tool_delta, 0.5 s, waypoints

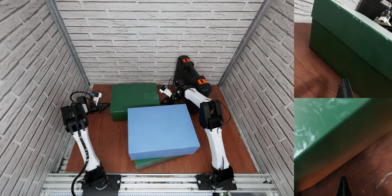R 125 829 630, -72 69 10, 43 33 84, 0. L -280 841 621, 83 23 51, 56 -45 -70, 0. Camera 883, 1 78 63, 100 -1 0

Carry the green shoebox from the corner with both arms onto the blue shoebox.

R500500500 L503505504497500502500
